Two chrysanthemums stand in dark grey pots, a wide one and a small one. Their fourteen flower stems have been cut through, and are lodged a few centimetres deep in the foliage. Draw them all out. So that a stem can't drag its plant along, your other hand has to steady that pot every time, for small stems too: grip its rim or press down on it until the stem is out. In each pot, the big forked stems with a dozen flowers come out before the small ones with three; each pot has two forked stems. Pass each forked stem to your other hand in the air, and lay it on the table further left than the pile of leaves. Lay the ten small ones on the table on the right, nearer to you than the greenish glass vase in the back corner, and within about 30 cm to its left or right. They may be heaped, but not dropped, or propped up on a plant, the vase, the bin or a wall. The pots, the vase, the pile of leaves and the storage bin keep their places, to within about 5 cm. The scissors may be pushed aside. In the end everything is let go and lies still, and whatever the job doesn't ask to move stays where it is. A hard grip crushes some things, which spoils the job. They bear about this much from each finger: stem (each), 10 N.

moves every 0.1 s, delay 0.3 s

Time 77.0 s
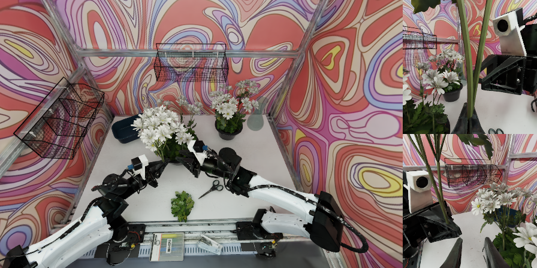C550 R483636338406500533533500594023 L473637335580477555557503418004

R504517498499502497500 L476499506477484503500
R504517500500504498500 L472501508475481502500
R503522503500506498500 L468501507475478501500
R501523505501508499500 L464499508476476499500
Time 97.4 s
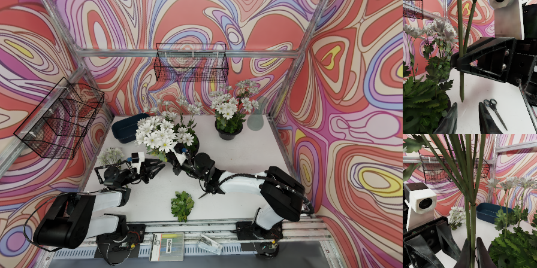C550 R465650350412497548548500588005 L464662345592488537537494407027

L498488502506498498500
L498489501505498499500
L499491501504499499500
L499494500
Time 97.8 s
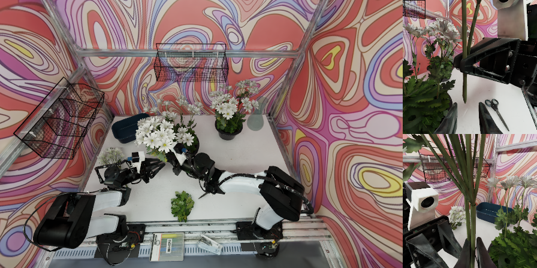C550 R465651350412497548548500588005 L464662346592487538538495408027

hold
hold
hold
hold
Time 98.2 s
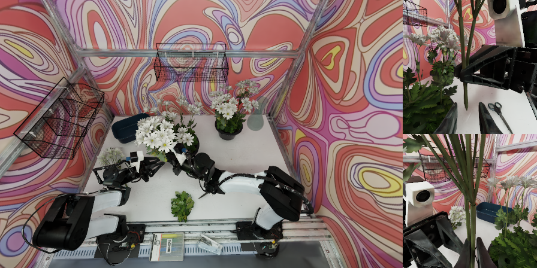C550 R465651350412497548548500588005 L463659346591485539539499408027

L506501504500500501500
L512501508502499501500
L515501510503499502500
L511503510502498502500
L508502508501498502500
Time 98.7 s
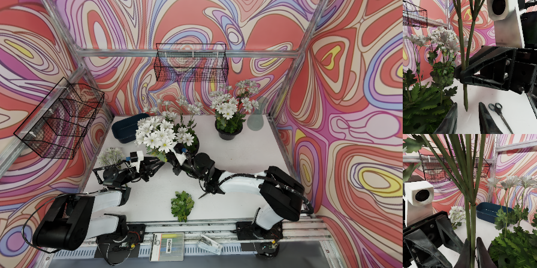C550 R465651350412497548548500588005 L464658346591484538539500408027

L508502507
L509502506
L509503506
L508503506
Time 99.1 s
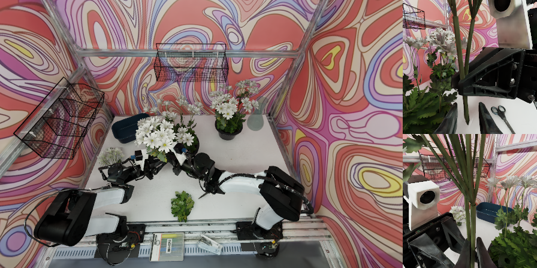C550 R465651350412497548548500588005 L468658349591484538539503408027

L507503505499499501488
L507502505499499501488
L505503504499499501493
L503503503
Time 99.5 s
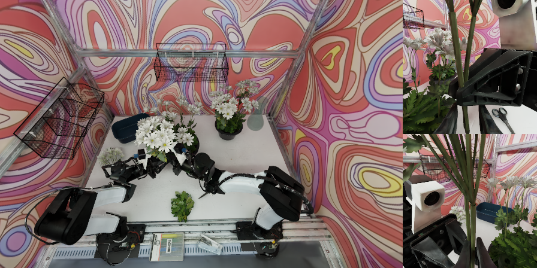C550 R465650350412497548548500588005 L470658350591484538539503408025

L502503502
L502503501
L502503501
L502503500
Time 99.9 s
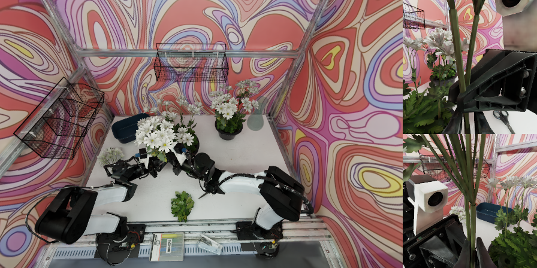C550 R465650350412497548548500588005 L471658351591484539540503408016

L502502500
hold
hold
hold
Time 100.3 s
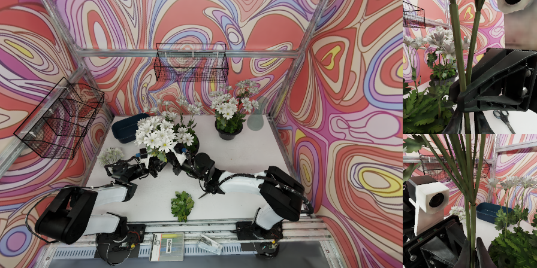C550 R465650350412497548548500588005 L472658351591485540540502408016

hold
hold
L500500500500500500490
L500500500500500500490
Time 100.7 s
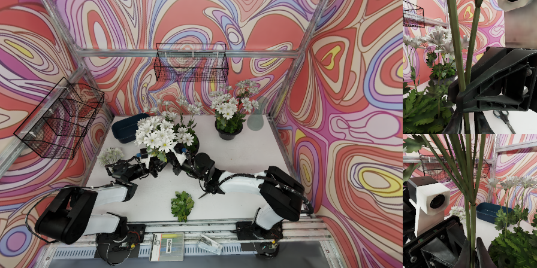C550 R465650350412497548548500588005 L472658351591486539540502408016

hold
hold
hold
hold
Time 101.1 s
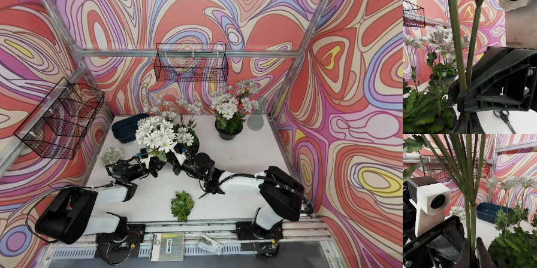C550 R465650350412497548548500588005 L472658351591486540541502409004

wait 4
R500500500500500500519
R500500500500500500519
R500500500499500500511
hold
hold
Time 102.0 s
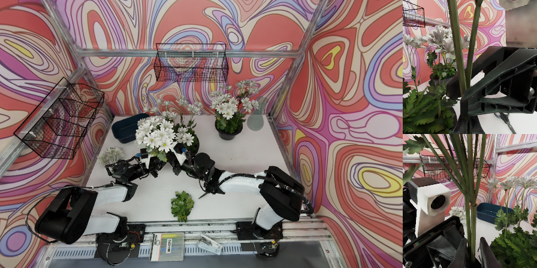C550 R465650350412496548548500588023 L472658351591486540541502409004

hold
R507501496
R514502491
R521501488 L486501495499499500500
R524495486 L472503489498497500500
R518491490 L473503489498497500500
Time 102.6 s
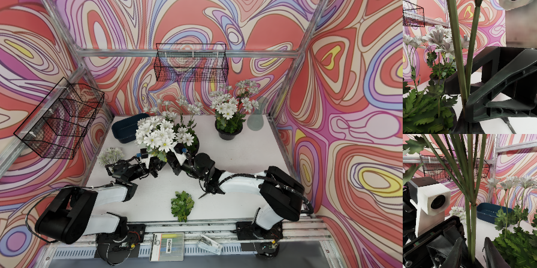C550 R466651350412497548548500588023 L472659351591486540540502409003

R513495493 L480503490492493501500
R510500496 L487503494486489501500
R511505496499501500500 L486504498481483501500
R512505497498501500500 L485512505476478501500
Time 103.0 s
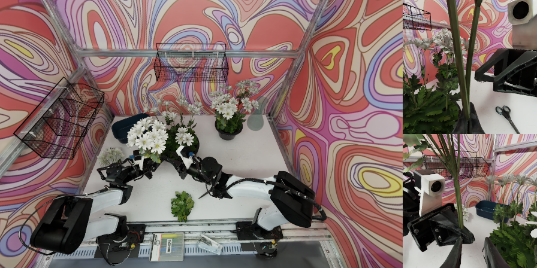C550 R472651346412497548548500588023 L466657349589485543544504410003

R513507499498502501500 L485522511471476501500
R513509501497503502500 L483522515471474501500
R513511502497504503500 L480519515472473500500
R513509504497504504500 L477515513474472499500
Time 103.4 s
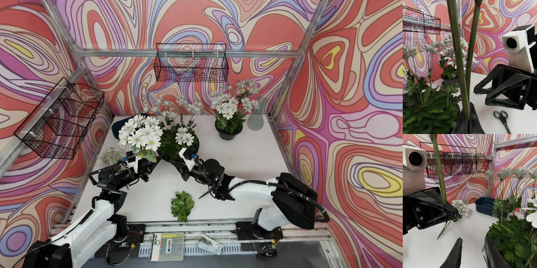C550 R475655346413499549549501587023 L463650344583486553553497416003

R514507508498505504500 L474514510476471498500
R516508512498506504500 L472512508478471497500
R517509514497506503500 L469511506480470496500
R518510515497506502500 L467509505482470495500
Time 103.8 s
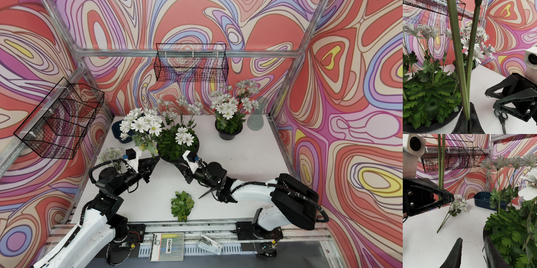C550 R478660346414502551551504586023 L460652346571499571569479431003

R518508516497506503500 L465508503484469494500
R517507516498505503500 L463507502485469494500
R517508516498505502500 L462509501486468495500
R516506516498504502500 L461510500486468495500
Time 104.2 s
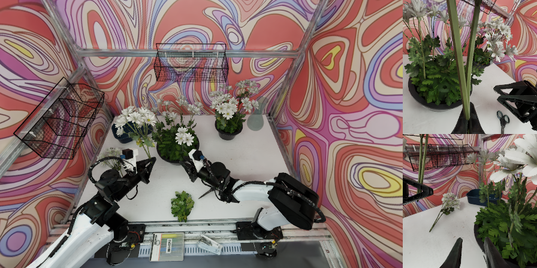C550 R484664351417502556556507582023 L455654345553511584581464453003

R515505515498504502500 L462516498486468497500
R514506516498504502500 L462520497486468498500
R513507516498504502500 L465529496485469501500
R513508517498504501500 L466535495484469504500
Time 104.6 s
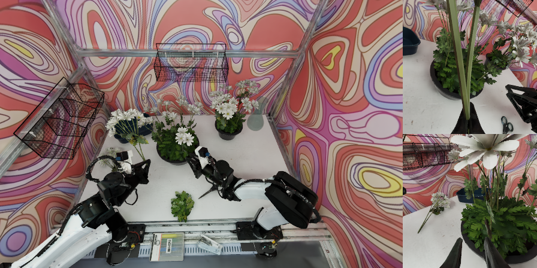C550 R491667358422503563563510577023 L448656344531524592587454482003

R512506518498504502500 L467539492483470505500
R511505519499504502500 L468540490484471506500
R509504520499504502500 L469540485485472506500
R507501520499504502500 L470539482485473506500
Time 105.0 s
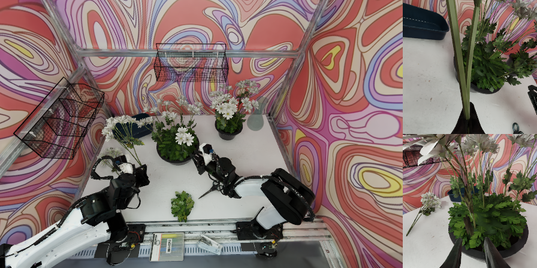C550 R495670363426505567567512573023 L444665342512539591589455508003

R503496522501504502500 L471538479486473505500
R501492524502504503500 L471536477487473505500
R499492518502503502500 L474523482493479504500
R498493518501503502500 L476522480493480504500
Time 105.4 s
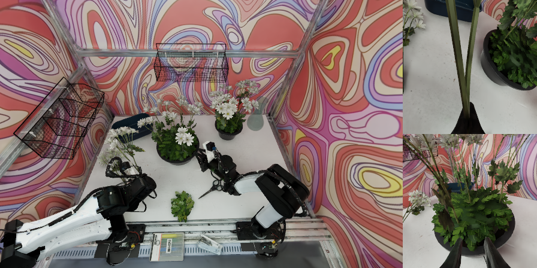C550 R500675371431508572572514568023 L439681337488560579586467538003

R497493520501504502500 L477524477491480503500
R497494519501504501500 L481519480492483503500
R497496521501505500500 L478522480488483503500
R497497523501506500500 L475522479486483502500
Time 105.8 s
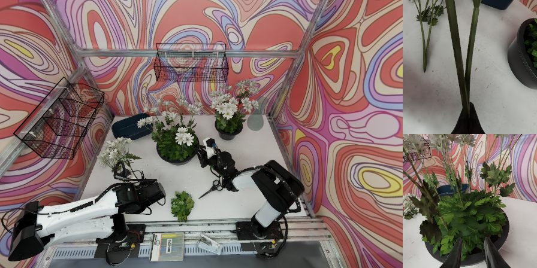C550 R499674375433508573574515566023 L436690332475567570579473555003

R496498528500507499500 L469519481482483500500
R496500530500508499500 L463518483478484501500
R495500530500508498500 L457510490475488499500
R495501529499508498500 L457504494474495497500
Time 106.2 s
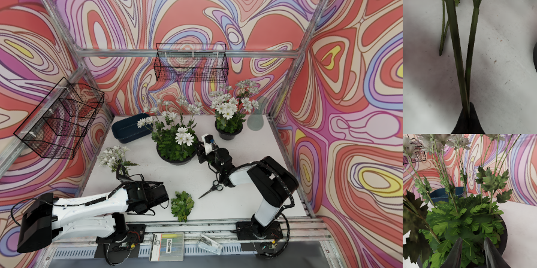C550 R498674381435507576576515564023 L434697327467576556569479570003

R494502529499508497508 L464503496475499494500
R494502528499509497508 L475503497478503491500
R493503528499509497500 L489512496481503489500
R494504525499508496500 L497518493484501488500
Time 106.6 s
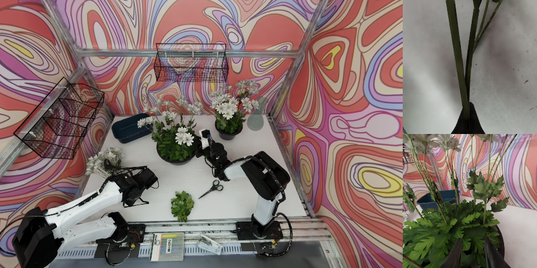C550 R495673389440506580579514559025 L422700327464588532549489586003

R496504520499506496500 L502519492488500490500
R498504512499504497500 L501517492491500491500
R500503507499503497500 L499515492493501493500
R500503504499502498500 L498516489492502495500
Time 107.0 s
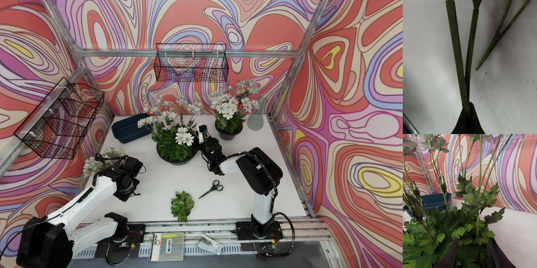C550 R493673398446507584584514553031 L417702328475595517545496589003

R500501504 L498518487491502496500
R499500504 L498518486491502496500
R499500504 L498516486492502496500
R499500503 L499514486493502498500
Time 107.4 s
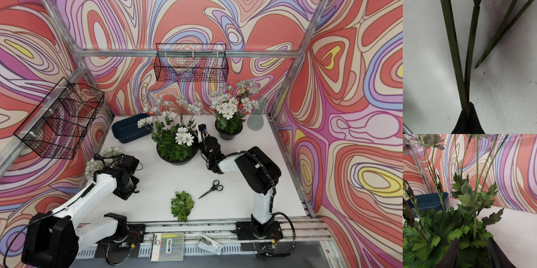C550 R493674399447509585585513551031 L418705329482597514543495590004

R499501501 L499514486494503499500
R500502500 L498512486494502500500
L497510485494502500500
L497508485494502500500
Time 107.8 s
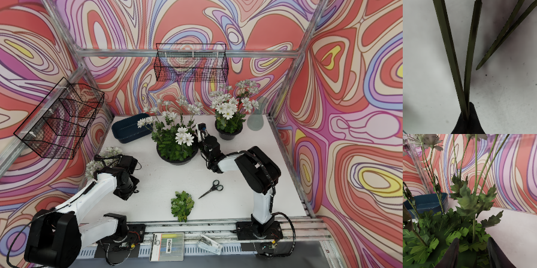C550 R493674400448509585585513551031 L418708330486598512543495590004

L497508485493502501500
L496508484493501501500
L496508484493501501500
L497506486494501501500
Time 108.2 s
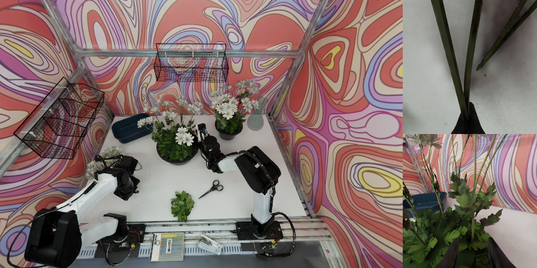C550 R493674400449510585586512550031 L418709330487598513544494590004

L498504489496500501500
L498502492497500501500
L498501495
L499500498
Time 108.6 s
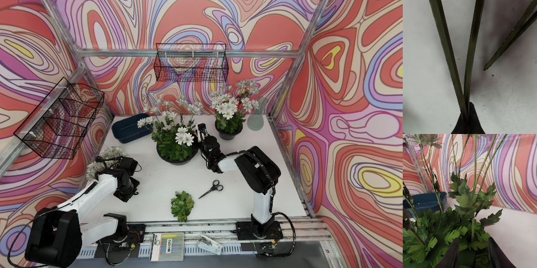C550 R493674400449510585586512550031 L418710327487599509545498589004

hold
hold
hold
L499499502
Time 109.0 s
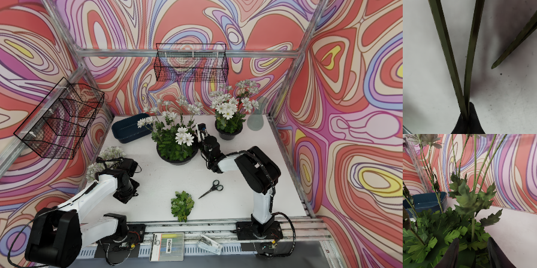C550 R493674400449510585586512550031 L418711326487599507546500589004

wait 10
L500499501501500500520
L500499501501500500520
L501500501500500499512
hold
hold
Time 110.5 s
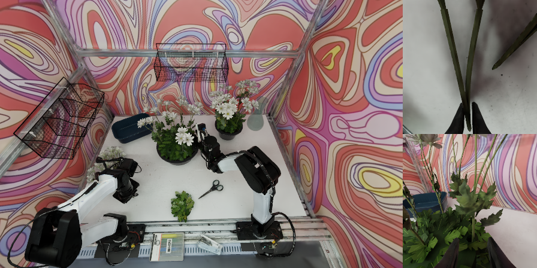C550 R493674400449510585586512550031 L417710326486599507546500589023

hold
L504486498
L507471497
L508461496
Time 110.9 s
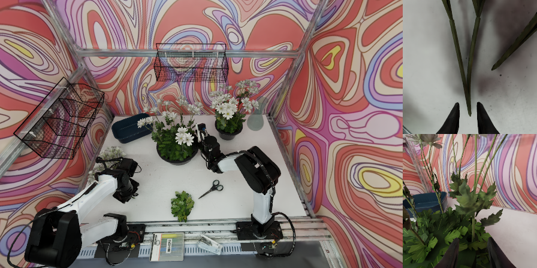C550 R493674400449510585586512550031 L417711326486599507546500589023

L510463497501501499500
L509471494499502500500
L510483504502507500484
L512490517506512499484
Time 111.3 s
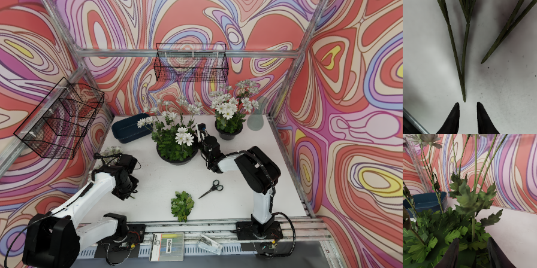C550 R493674400449510585586512550031 L419702328486599511546497589023

L515493529511516498493
L518492538515519496500
L522489543518521494500
L525487545520522492500
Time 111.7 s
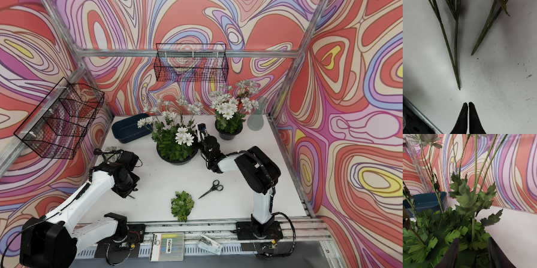C550 R493674400449510585586512550031 L422697330488598515553493585005

L526486545520522491500
L527485545521522490500
L527486543520522489500
L527487542520522489500
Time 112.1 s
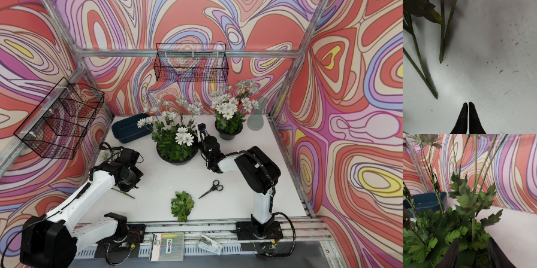C550 R493674400449509585586512550031 L426696340495595530565480574005

L527488540519523488500
L528488539519523487500
L528486539520523486500
L529484538521524486500
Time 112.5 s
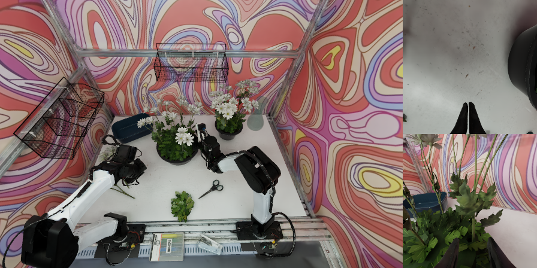C550 R493674400449509585586512550031 L433692353513588547575461554005

R493501514 L529483537521524485500
R488502525 L528481535521523486500
R488502526500500499500 L523483527518519488500
R493505520 L523482525517518489500
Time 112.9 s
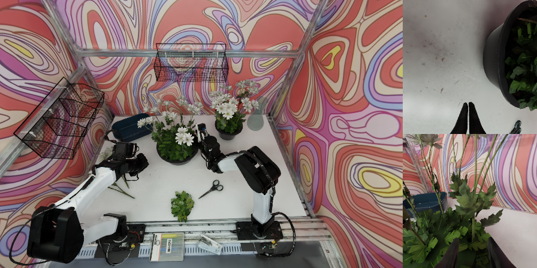C550 R493674400449509585586512550031 L438691363531578554577445534005

R496508513498501497500 L522482524516517489500
R497508512498501498500 L520484523515516489500
R499509509498501497500 L516482519514513491500
R501508507498501497486 L515482517514510493500
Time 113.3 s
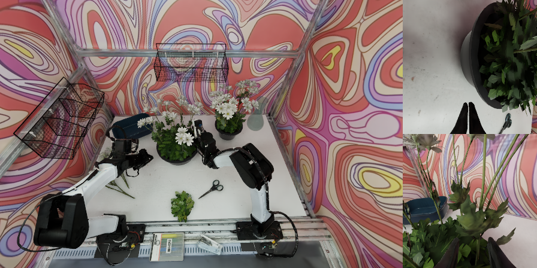C550 R488673406448507585585512551031 L442689369545569557575436519005

R502506505498501497486 L514485516512508494500
R502505505498501498492 L513489515511507495500
R502506505498500498500 L513492513509507496500
R502507506498500498500 L513492512509507496500
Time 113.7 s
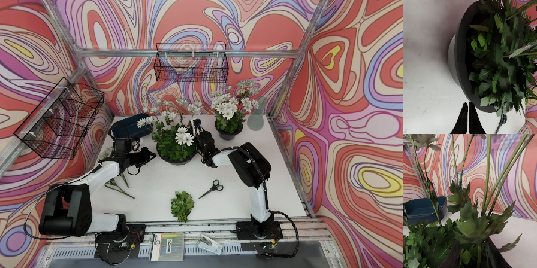C550 R487674408448507585585512551021 L445689373554562556571430509005

R502506505 L513493511509506496500
R501505504 L512492511508506496500
R500503502 L511491508508506496500
R500502502 L510490505507505497500
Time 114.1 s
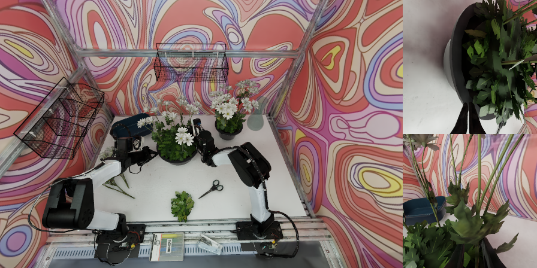C550 R487674409448508585585512551018 L446691376556560557570429506005

R501502501 L509489504507505497500
R501502501 L509490503506505497500
R501502501 L509491503505505498500
L507493502505504498500
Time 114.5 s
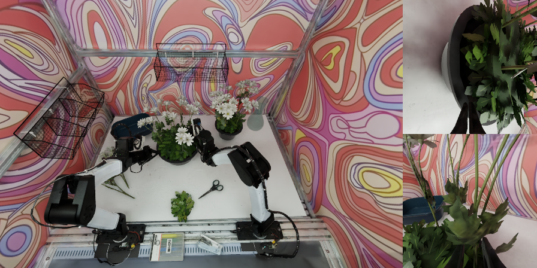C550 R487675409448509585585512551018 L447691377557558558569428504005

L505495501503503499500
L503497501
hold
hold
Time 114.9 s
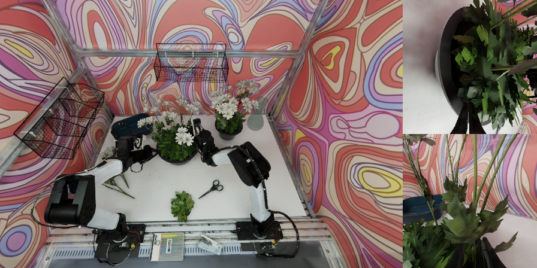C550 R487675409448509585585511551018 L448689378560555558568426499005

hold
hold
L499508500
L499515500
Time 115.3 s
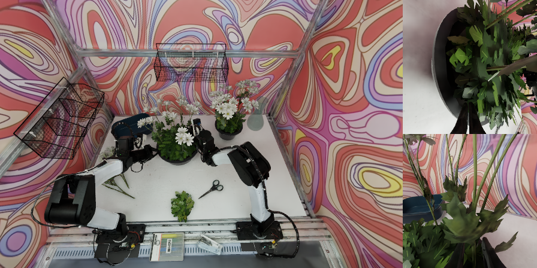C550 R487675410448509585585511551018 L449688378561554558567426497005

L499515500
L499515498
L499512499
L499512497499499500500
L499513495496499500500
